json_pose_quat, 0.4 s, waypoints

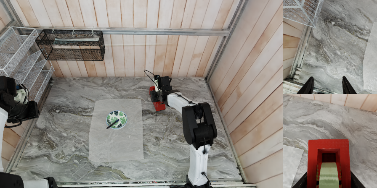R 524 -179 91, 65 16 -74, 24 -97 1, 56. L 281 396 256, 39 12 -91, 30 -95 0, 47. Camera -115 -61 877, 63 -2 -77, -2 -100 2
{"right": {"position": [0.524, -0.179, 0.091], "rotation": [0.041, -0.926, -0.113, -0.358], "gripper": 0.056}, "left": {"position": [0.281, 0.396, 0.256], "rotation": [0.033, -0.967, -0.150, -0.205], "gripper": 0.047}}

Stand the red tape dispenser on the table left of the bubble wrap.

{"right": {"position": [0.377, -0.131, 0.096], "rotation": [0.101, -0.893, -0.270, -0.346], "gripper": 0.016}, "left": {"rotation": [0.033, -0.967, -0.149, -0.206], "gripper": 0.048}}
